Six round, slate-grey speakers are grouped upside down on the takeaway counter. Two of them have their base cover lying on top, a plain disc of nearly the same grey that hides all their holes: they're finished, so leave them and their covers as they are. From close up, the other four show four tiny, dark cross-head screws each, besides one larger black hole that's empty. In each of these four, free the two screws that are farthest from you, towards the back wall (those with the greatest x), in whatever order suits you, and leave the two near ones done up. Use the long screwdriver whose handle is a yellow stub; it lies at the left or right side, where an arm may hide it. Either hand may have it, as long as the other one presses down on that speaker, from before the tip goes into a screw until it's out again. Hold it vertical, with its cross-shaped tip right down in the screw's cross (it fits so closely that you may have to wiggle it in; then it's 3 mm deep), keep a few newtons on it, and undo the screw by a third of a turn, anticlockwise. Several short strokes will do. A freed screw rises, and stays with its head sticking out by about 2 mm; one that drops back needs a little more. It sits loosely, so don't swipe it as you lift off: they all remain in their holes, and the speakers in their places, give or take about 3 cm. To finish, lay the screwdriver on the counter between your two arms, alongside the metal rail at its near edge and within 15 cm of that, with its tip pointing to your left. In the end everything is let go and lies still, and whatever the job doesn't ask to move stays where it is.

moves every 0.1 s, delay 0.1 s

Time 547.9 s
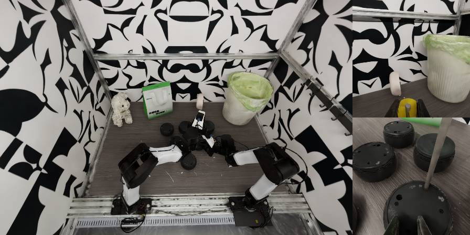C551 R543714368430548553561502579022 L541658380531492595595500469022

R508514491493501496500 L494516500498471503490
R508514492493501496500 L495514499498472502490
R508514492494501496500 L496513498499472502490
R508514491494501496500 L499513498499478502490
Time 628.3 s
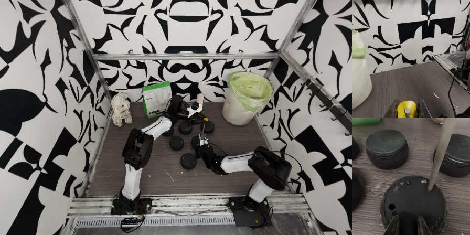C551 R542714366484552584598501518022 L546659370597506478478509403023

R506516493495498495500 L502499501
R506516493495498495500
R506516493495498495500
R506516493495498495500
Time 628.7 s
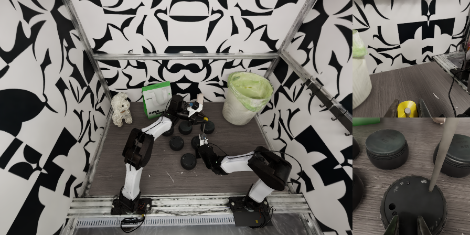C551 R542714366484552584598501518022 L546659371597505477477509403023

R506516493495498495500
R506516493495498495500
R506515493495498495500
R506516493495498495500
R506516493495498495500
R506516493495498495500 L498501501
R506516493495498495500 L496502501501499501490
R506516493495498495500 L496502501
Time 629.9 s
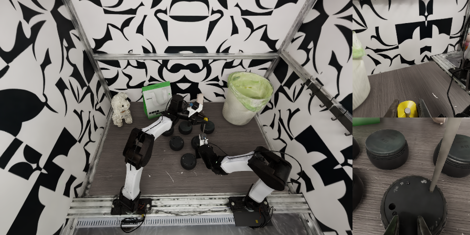C551 R542714366484552584598501518022 L546659370597505476475510404023

R506516493495498495500 L501502500
R506516493495498495500 L501502500
R506516493495498495500 L501502501
R506516493495498495500 L501501502
R506516493495498495500 L501500501500499500490
R506516493495498495500
R506515493495498495500
R506516493495498495500
R506516493495498495500
R506516493495498495500
R506516493495498495500 L500500502
R506516493495498495500
R506515493495498495500
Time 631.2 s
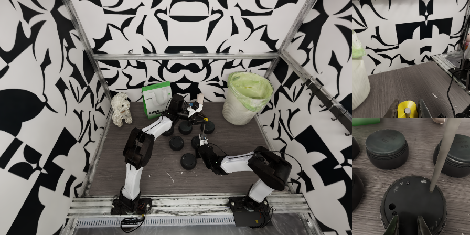C551 R542714366484552584598501518022 L546659370597505476476509403023

R506516493495498495500 L498501502
R506516493495498495500 L495502502500498500490
R506516493495498495500 L496502502
R506516493495498495500 L497502501
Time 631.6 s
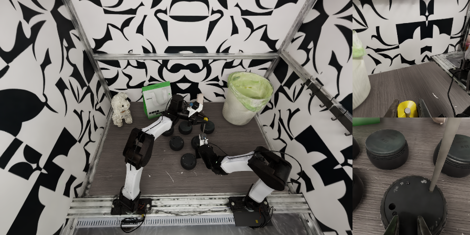C551 R542714366484552584598501518022 L546659371597505476476509403023

R506516493495498495500 L497502501
R506516493495498495500 L498502501
R506516493495498495500 L499502500
R506516493495498495500 L500502500500500501490
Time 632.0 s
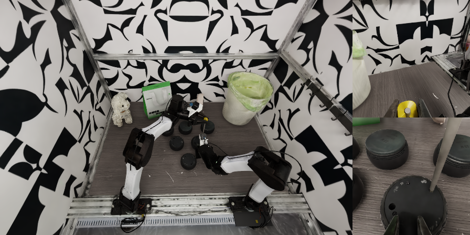C551 R542714366484552584598501518022 L546659371597505476476509403023

R506515493495498495500
R506515493495498495500 L501502500
R506516493495498495500 L501501500
R506516493495498495500 L500500500500500500490
R506516493495498495500
R506516493495498495500
R506516493495498495500
R506515493495498495500
R506515493495498495500
R506516493495498495500
R506516493495498495500
R506516493495498495500
R506515493495498495500 L498500501
R506515493495498495500 L496500502501499500490
R506516493495498495500 L496500502
R506516493495498495500 L497500502
R506516493495498495500 L497500502
R506515493495498495500 L497500503
R506515493495498495500 L497500503
R506516493495498495500 L497500503
R506516493495498495500 L498500503
R506516493495498495500 L498500503
R506516493495498495500 L499500502
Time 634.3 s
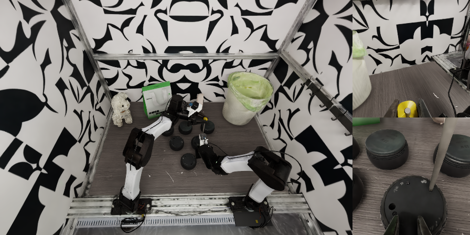C551 R542714366484552584598501518022 L545659371597505477477509403023

R506516493495498495500
R506516493495498495500
R506516493495498495500 L500498501
R506516493495498495500
R506516493495498495500
R506516493495498495500
R506516493495498495500
R506516493495498495500
R506516493495498495500
R506516493495498495500
R506516493495498495500
R506515493495498495500
R506516493495498495500
R506516493495498495500
R506515493495498495500
R506516493495498495500
R506516493495498495500 L503509499495500503490
R506516493495498495500 L505519498490500506490
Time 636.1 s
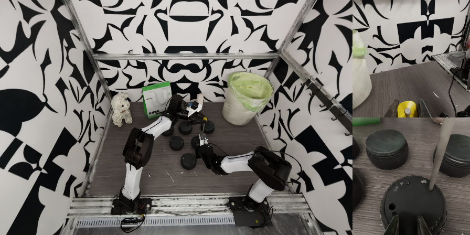C551 R542714366484552584598501518022 L545659371597505477477509403023

R506516493495498495500 L507523499488500508490
R506515493495498495500 L509527500487500510490
R506515493495498495500 L512525502488500510490
R506516493495498495500 L514524503489499510490
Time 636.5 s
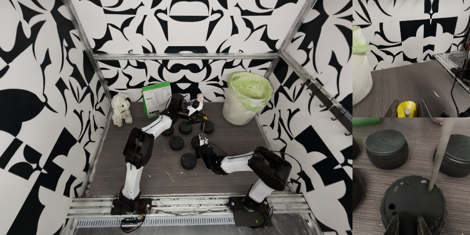C551 R542714366484552584598500518022 L546659374597508479479505402023

R506516493495498495500 L514523506489493509490
R506515493495498495500 L514523507490486508490
R506516493495498495500 L512524507491479508490
R506516493495498495500 L511525506492473508490
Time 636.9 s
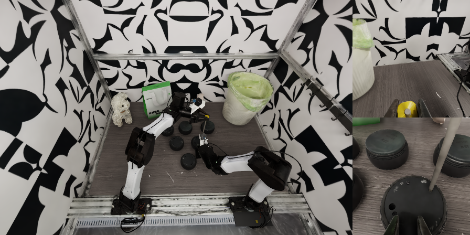C551 R542714367484552584598500518022 L549659376599512488488500401023

R506516493495498495500 L508527505492470508490
R506516493495498495500 L505529505492468507490
R506516493495498495500 L502531505492468507490
R506516493495498495500 L500533505492467507490
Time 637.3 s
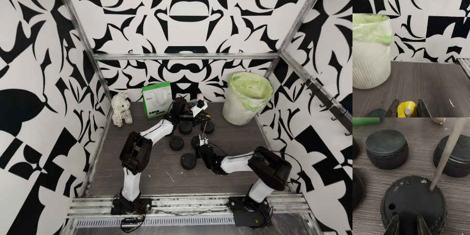C551 R542714367484552584598500518022 L550659377598514516516500401022

R506516493495498495500 L498534505492467508490
R506516493495498495500 L497536505492467508490
R506515493495498495500 L496537504492467508490
R506516493495498495500 L494538504493467509490
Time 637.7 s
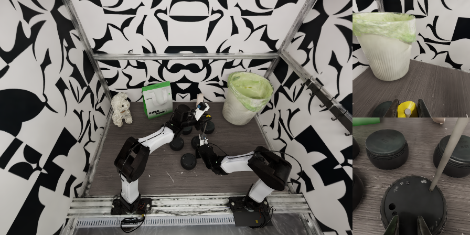C551 R542714367484552584598500518022 L551659378588515544545500411022

R506516493495498495500 L493538503493467509490
R506516493495498495500 L491539502494467509490
R506516493495498495500 L489539501494467509490
R506516493495498495500 L488538501495467509490
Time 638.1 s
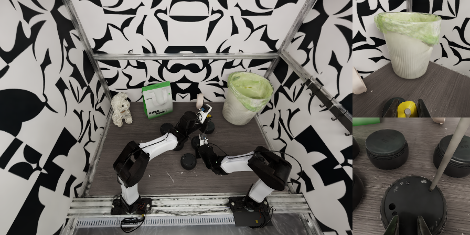C551 R542714367484552584598500518022 L551659378574515566567501425022

R506516493495498495500 L488538500495467509490
R506516493495498495500 L489537499495468509490
R506516493495498495500 L494537498495474509490
R506516493495498495500 L499536496495481509490
